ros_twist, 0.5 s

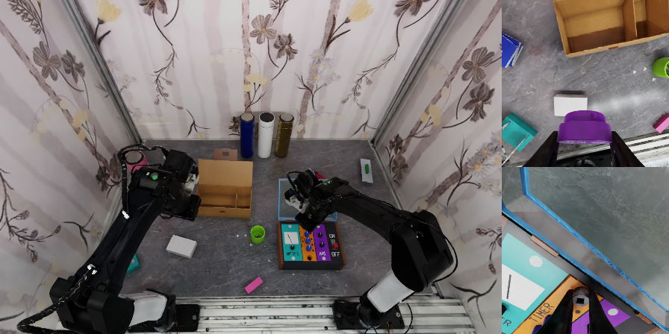R 266 -147 81, 6 6 -100, 64 -77 0, 17. L 251 239 211, 24 -6 -97, -26 -97 0, 51. Camera -116 62 882, 62 -2 -78, -1 -100 1

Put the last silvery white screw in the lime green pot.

right_twist: {linear: {x: -0.001, y: 0.000, z: 0.012}, angular: {x: 0.00, y: 0.00, z: 0.00}}
right_gripper: {position: 0.008}
left_twist: {linear: {x: 0.000, y: 0.000, z: 0.000}, angular: {x: 0.00, y: 0.00, z: 0.00}}
left_gripper: {position: 0.039}
